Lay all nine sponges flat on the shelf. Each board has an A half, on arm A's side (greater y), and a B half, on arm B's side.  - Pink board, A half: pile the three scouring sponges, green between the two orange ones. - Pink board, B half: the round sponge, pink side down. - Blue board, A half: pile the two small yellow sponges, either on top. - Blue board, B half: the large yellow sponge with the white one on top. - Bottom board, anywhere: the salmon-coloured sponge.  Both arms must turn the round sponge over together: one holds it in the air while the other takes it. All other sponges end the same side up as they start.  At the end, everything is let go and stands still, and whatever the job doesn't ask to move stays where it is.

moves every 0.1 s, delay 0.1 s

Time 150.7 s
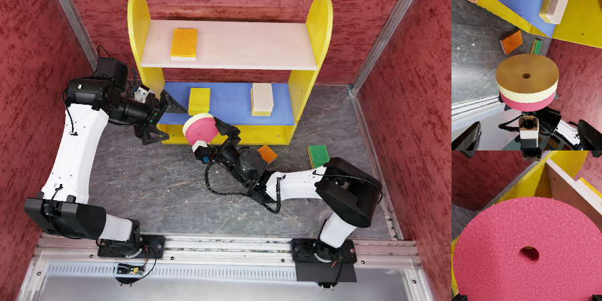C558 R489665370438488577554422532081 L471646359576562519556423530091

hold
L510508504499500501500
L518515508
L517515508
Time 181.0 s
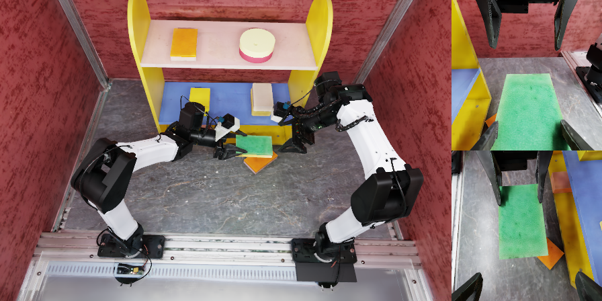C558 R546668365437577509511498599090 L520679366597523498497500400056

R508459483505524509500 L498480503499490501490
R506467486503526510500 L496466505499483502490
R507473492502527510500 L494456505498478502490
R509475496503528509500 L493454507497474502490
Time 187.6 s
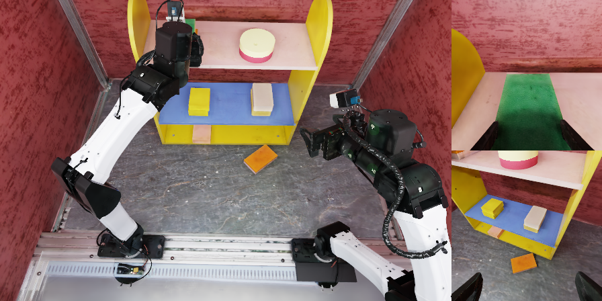C558 R559631350463543582591500541090 L473615407496522597600502504056

L504502499503503499490
L503499498504503499490
L502498496504503499490
L502497496504503499490
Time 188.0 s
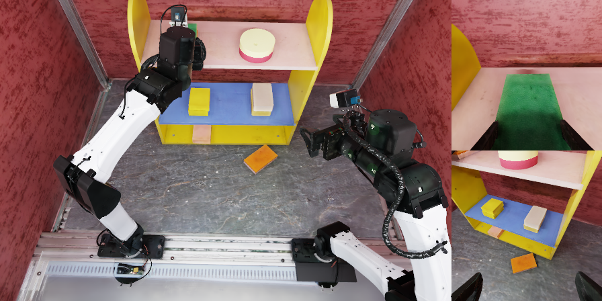C558 R559631350463543582591500541090 L473619409495523597600502504056

L502495495504503499490
L502494496503503499490
L502494495503503500490
L502494495502503500490
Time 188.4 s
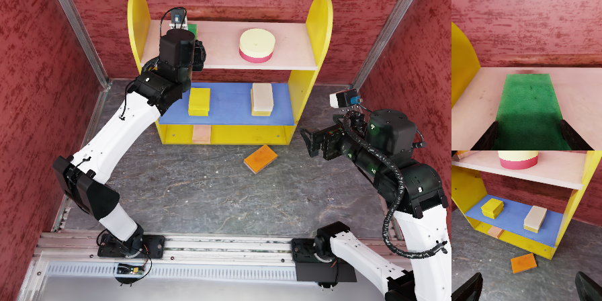C558 R559631350463543582591500541090 L473620409496522597600502504056

L502494495502503500490
L502494496502503499490
L502495497502502499490
L501497499
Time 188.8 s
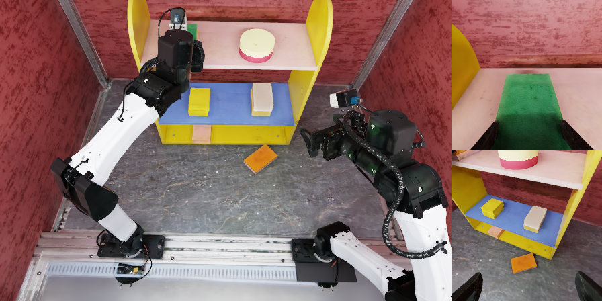C558 R559631350463543582591500541090 L474619408497521598600501502056

L501498500
hold
hold
hold
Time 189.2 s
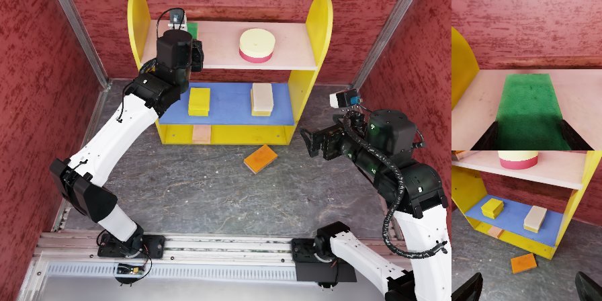C558 R559631350463543582591500541090 L474618408498520598600501501056

hold
L500500500500500500537
L500500500500500500537
L500500500500500500523
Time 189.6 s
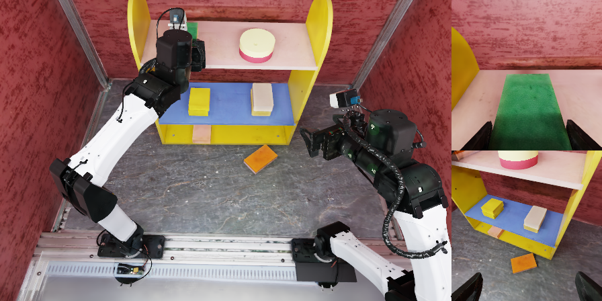C558 R559631350463543582591500541090 L474618408498520598600501501069

hold
L500498489
L501497479
L500495470
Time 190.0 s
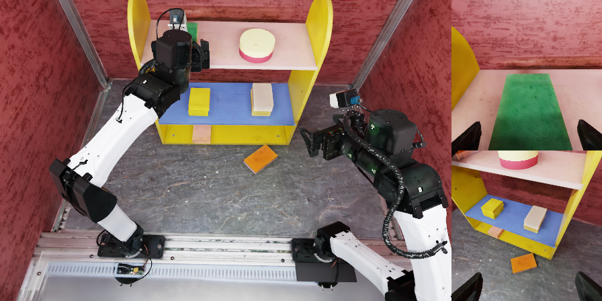C558 R559631350463543582591500541090 L474618407499520598600501501091

L499493466
L499500467498499501500
L500508470496499502500
L507523471493502503500
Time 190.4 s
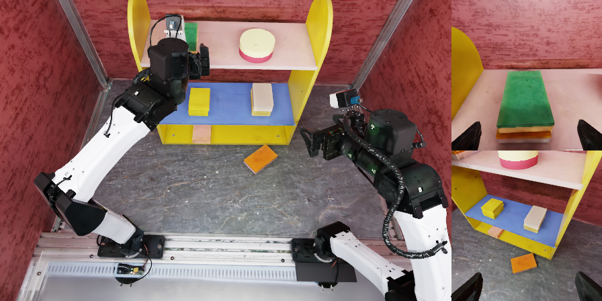C558 R559631350463543582591500541090 L475613397501516599600500499091

L513532472491505504500
L511531479491505503500
L513534484492506503500
L517537487492508503500
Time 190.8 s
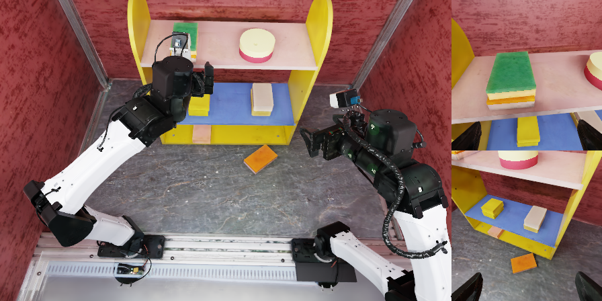C558 R559631350463543582591500541090 L479619387508521597600502491091

L522544487491511503500
L520530491493509501500
L520529494495509499500
L522529496495510499500
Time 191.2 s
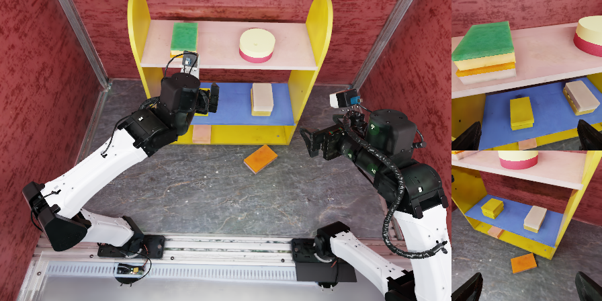C558 R559631350463543582591500541090 L484631383516529594598505482091

L525538495494511499500
L521528497496509499500
L522527498497509499500
L523528498497510498500
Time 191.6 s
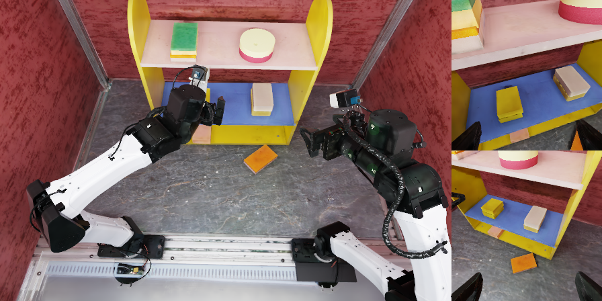C558 R559631350463543582591500541090 L489641381524535591596505473091

L527535498497512499500
L521526499498509499500
L522526499498509499500
L525528500499510499500
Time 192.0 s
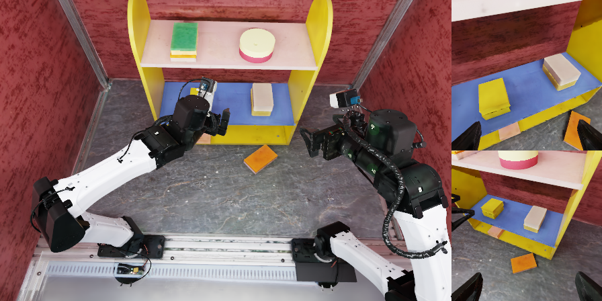C558 R559631350463543582591500541090 L494651380532538587593504464091

L528539499498512500500
L523534500498509501500
L524533500498509501500
L525532499499510500500
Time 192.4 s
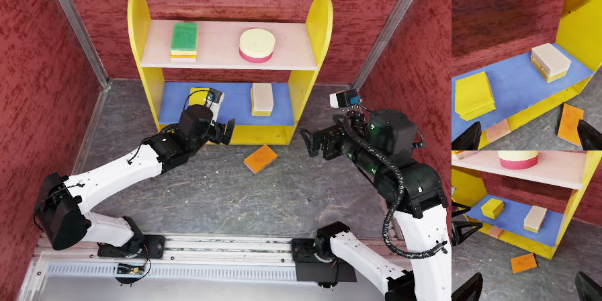C558 R559631350463543582591500541090 L499661379540540583590503456091

L527539498499511500500
L521533498499509501500
L522532498499509500500
L524530497501509499500
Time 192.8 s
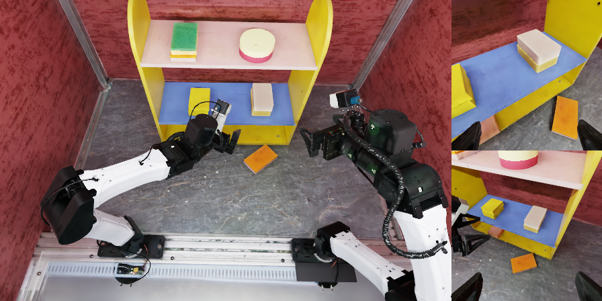C558 R559631350463543582591500541090 L504671378547542578585503448091

L526538496500510499500
L521533497500508500500
L520532497500508500500
L522529496501509498500
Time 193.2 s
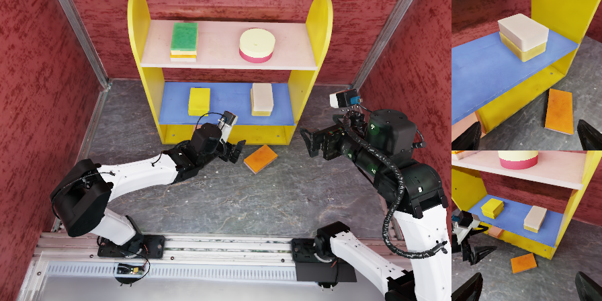C558 R559631350463543582591500541090 L509682376553543574581503441091

L525537494501510499500
L519532495500508500500
L519531494501508499500
L520529494502509498500
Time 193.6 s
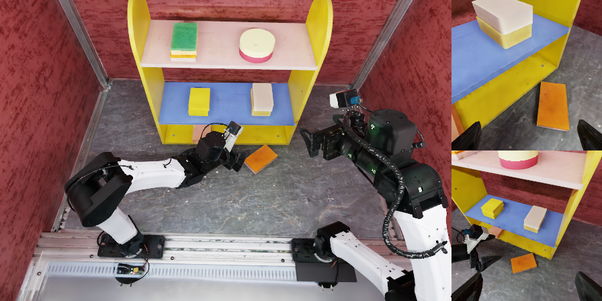C558 R559631350463543582591500541090 L514692375558543569576502435091

L522535493502510498500
L518532493501508500500
L516525494501507499500
L515518495502506498500
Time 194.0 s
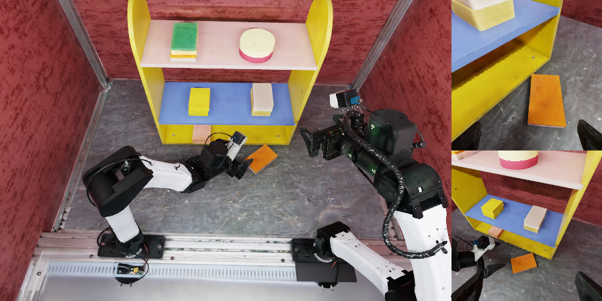C558 R559631350463543582591500541090 L518702373563543565571503430091

L514518496502506498500
L511522495500505499500
L509520495500505500500
L508516495500504500500
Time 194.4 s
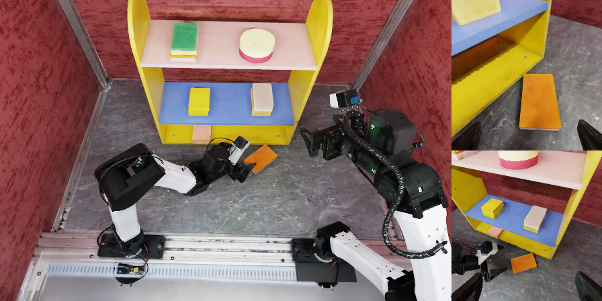C558 R559631350463543582591500541090 L522706372567541562567502426091

L507515496500504500500
L506516496500503501500
L506518495499503501500
L505519495499503501500
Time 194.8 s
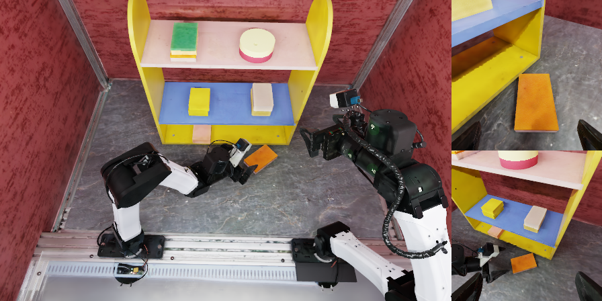C558 R559631350463543582591500541090 L523708371569539561565502424091

L504517496499503501500
L503514497
L502511497
L502510498
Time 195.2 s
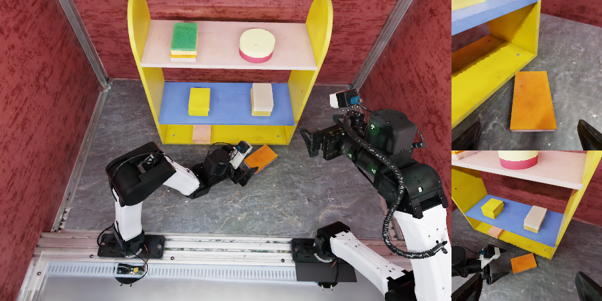C558 R559631350463543582591500541090 L524710370570539560564502423091

L501511498
L501512498
L501510498
L500507498
